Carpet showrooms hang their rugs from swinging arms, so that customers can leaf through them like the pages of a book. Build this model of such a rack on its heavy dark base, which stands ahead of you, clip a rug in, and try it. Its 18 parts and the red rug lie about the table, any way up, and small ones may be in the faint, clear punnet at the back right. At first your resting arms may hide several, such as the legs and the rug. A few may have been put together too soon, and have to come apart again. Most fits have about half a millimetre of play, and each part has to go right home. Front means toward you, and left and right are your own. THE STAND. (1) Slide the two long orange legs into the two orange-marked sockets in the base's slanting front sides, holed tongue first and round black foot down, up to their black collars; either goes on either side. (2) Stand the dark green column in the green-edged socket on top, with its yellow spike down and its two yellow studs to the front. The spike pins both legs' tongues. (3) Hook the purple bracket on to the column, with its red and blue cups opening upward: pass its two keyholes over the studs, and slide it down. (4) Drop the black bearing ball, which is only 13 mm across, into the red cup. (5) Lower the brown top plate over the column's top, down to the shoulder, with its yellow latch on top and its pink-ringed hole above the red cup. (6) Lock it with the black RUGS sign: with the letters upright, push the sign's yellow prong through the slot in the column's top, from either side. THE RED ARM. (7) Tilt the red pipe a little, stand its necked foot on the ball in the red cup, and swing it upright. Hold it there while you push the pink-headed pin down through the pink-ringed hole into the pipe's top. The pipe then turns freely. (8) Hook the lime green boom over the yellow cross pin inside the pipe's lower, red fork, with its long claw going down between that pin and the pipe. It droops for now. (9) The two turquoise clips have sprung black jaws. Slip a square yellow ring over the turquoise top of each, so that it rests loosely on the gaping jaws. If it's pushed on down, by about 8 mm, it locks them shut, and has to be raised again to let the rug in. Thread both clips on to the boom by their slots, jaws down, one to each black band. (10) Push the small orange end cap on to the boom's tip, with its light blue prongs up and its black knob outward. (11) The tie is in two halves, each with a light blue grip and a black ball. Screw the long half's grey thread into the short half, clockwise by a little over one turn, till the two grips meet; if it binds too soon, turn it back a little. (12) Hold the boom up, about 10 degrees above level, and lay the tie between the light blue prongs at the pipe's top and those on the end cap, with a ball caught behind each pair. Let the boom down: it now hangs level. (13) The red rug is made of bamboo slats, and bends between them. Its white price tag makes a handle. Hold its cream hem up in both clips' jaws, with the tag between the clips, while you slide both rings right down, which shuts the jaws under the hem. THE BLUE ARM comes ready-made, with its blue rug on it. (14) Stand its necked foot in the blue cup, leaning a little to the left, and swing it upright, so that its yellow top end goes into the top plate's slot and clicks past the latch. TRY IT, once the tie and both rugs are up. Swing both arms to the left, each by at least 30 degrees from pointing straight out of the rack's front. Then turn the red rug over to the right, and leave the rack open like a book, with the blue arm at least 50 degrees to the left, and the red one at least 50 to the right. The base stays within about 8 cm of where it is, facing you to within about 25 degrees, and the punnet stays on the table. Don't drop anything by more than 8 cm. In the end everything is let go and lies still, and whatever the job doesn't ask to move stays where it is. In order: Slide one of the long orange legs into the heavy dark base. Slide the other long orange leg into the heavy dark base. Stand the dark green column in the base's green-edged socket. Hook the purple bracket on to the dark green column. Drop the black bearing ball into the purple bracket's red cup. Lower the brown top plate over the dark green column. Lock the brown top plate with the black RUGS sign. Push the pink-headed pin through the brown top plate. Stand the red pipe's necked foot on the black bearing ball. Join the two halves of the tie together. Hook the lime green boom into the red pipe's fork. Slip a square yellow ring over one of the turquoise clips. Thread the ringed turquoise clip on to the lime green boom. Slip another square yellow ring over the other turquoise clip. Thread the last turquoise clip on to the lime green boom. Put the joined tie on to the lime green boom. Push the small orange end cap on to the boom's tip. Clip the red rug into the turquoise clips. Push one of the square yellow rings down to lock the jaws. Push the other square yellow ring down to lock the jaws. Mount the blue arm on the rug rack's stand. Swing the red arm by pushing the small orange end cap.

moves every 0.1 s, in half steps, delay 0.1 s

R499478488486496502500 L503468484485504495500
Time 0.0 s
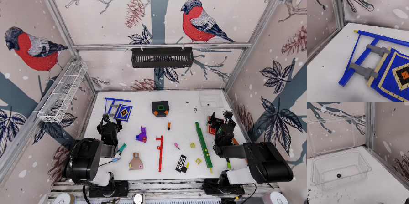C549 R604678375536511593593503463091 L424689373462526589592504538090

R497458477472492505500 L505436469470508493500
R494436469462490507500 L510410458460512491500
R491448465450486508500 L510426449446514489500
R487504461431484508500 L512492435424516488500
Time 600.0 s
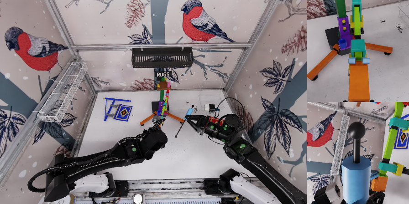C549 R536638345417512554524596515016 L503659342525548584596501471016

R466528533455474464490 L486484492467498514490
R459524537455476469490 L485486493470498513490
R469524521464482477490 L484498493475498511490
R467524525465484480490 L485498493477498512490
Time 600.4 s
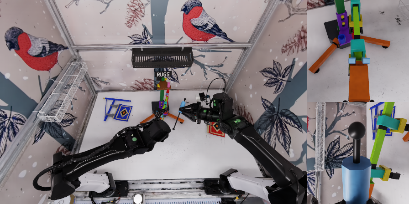C549 R530637355416535540539592501016 L504652343524559577596500470016

R465518528465486484490 L487492494475498513490
R467510525473488488490 L490492493480498511490
R465516519475488491490 L488500492486498507490
R464520512477490492490 L484514491490498507490
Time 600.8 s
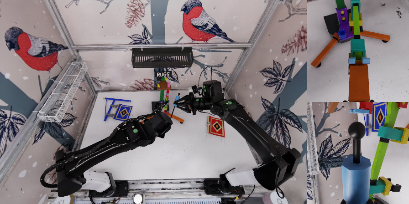C549 R525637363417545532545589491016 L504649343522566572595501470016

R457516518483492494490 L487516490493498506490
R457520518486494496490 L490512493494496504490
R472522505488496497490 L492510494497496503490
R477518507490498498490 L493508497
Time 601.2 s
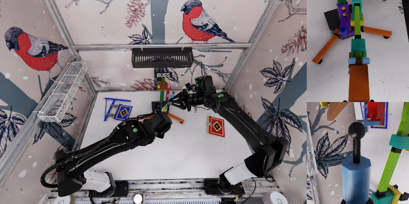C549 R518638368417548526547587489016 L503650342520569570595502470016

R478514510492500499490 L495504498
R474514514492500499490 L496502498
R481516509493502497490
R483514508495502498490
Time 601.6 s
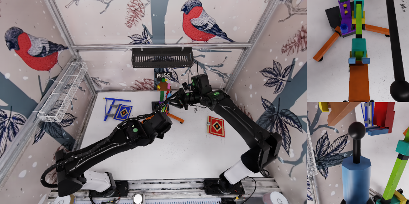C549 R515639370416549525547587488016 L502650342519570569596502471016

R485512509495502498490
R482510510
R482514511
R482516510494502499490
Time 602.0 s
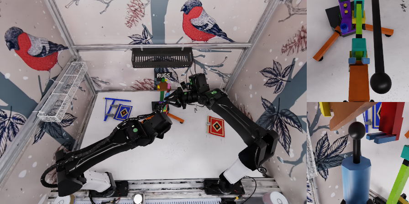C549 R513639371417549525548587488016 L502650342519570569596502471016

R485514509
R488510508
R491506505
R492506503
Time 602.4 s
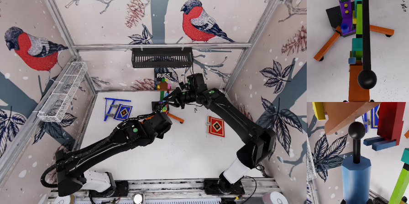C549 R512640372417550524548587486016 L502650342519570569596502472016

R492506503
R493506501
R495506502
R497506503
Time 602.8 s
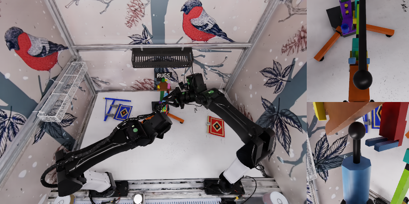C549 R511640372417550524548587486016 L502650342519570569596502472016

R499504502
hold
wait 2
R502498501489500504490
R505496502477500507490
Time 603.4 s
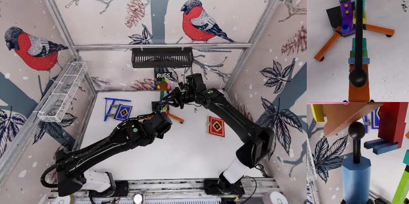C549 R511640373417550524548587485016 L502650342519569569596502472016

R504496502480500506490
R504498495485498504490
R510502493488500501490
R509502495491500500490
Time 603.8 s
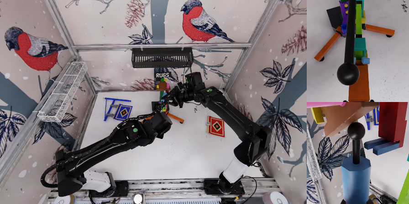C549 R510640373416549522545587480016 L502650342519569570596502472016

R509502495493500501490
R508502497494498499490
R508502497
R503500497
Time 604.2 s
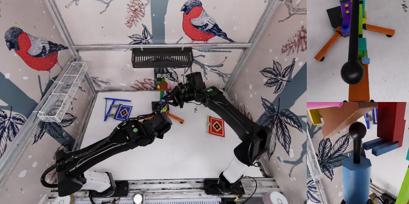C549 R510640373416549521545586478016 L502650342519569569596502472016

R502502496
R499502497
hold
hold
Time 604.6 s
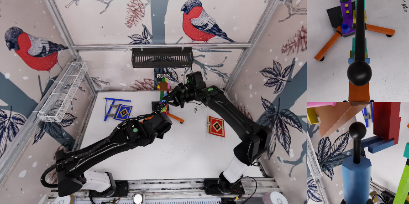C549 R511640372416550519545586476016 L502650342519569569596502472016

hold
hold
hold
hold
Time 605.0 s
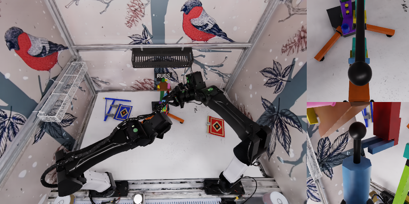C549 R511640372416550519546586477016 L502650342519569569596502472016

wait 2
R500502500501502503490
R502504501
R502508501
R504510500
R503506497
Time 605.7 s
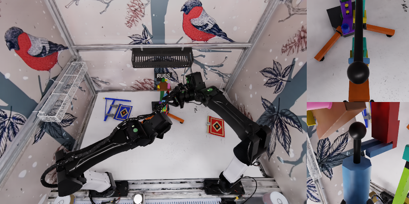C549 R511641373415550519546586477016 L502650342519570569596502472016

R503506497
R504508495
R505510494
R505506494
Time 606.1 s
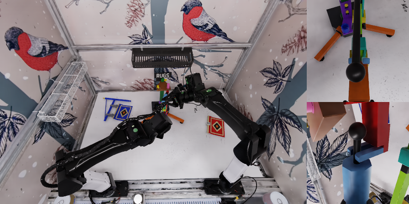C549 R510643373415550519546586477016 L502650342519570569596502472016

R505500494
R505498494
R506498492
R506498492
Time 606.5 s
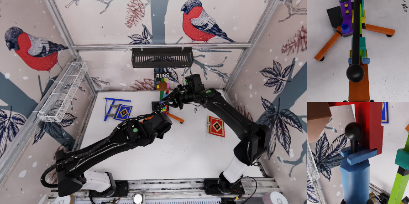C549 R510644373415549519545586478016 L502650342519570569596502472016

R506498492
R506498492
R505496494
R503496497
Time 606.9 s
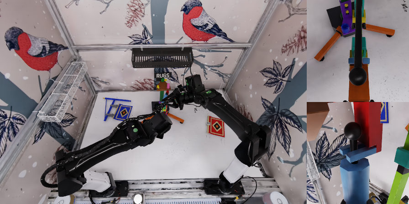C549 R511644373415549519545586478016 L502650342519570569596502472016

hold
hold
hold
R501500498504500500490
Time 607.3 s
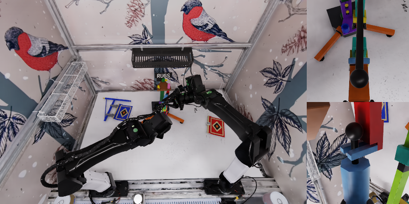C549 R511643372415549520545586477016 L502650342519570569596502472016

R501500498505500498490
R500500500508500497490
R499502502509502495490
R499504502511502496490
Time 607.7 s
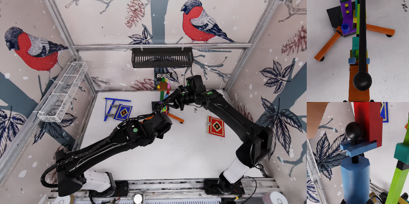C549 R511644372415549520545586477016 L502650342519570569596502472016

R499504502511502494490
R497502501511500494490
R497504501511500494490
R497504501511500494490
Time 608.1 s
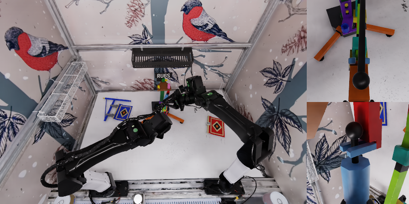C549 R511644372416550523546586479016 L502650342519570569596502472016

R497504501513500495490
R497504501512500497490
R497504501512498497490
R497504503511498494490
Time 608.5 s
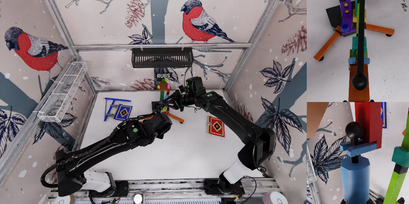C549 R511644372417549525546587482016 L502651342519570569596502472016

R497506503511498494490
R497506501510498493490
R497506501509498495490
R497504501508498497490
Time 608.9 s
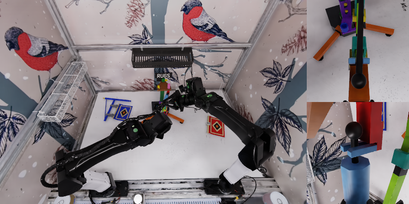C549 R511645372417550526547587484016 L502651342519570569596502471016

R497502501506498496490
R498502499505498498490
hold
hold
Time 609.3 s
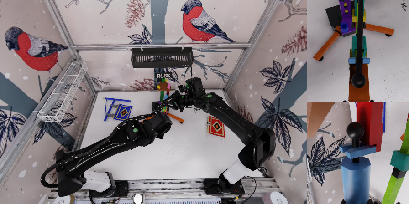C549 R511645372418550527548586486016 L502651342519570569596502471016

hold
hold
hold
R500500500500500500514
R500500500498500499513
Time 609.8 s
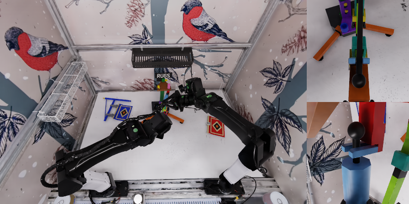C549 R511645372418550527548587487017 L502651342519570569596502471016

R500500500498500499511
hold
R513492495
R528484491
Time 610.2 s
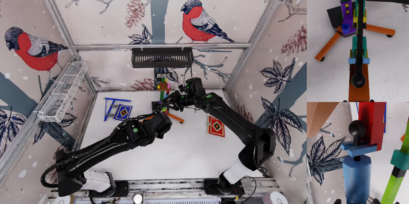C549 R511645372418550527549587488028 L502650342518569570596503472016

R551470484
R564458479
R552466482
R526480486 L502510495503502499490
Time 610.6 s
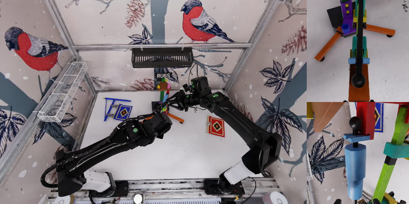C549 R518641370418550528549586488028 L502650342518569570596503472016

R506492492 L505518494504502500490
R502496496 L503528493507500499490
R501494498 L505530494510500498490
R500494500 L506528496511500496490
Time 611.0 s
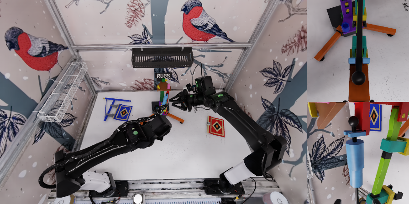C549 R521640369418551528549586487028 L502653341519568571596503472016

R499494502 L506528496510500498490
L506528496510500498490
R499504502 L504528495510500498490
R500508504 L503528497510502498490
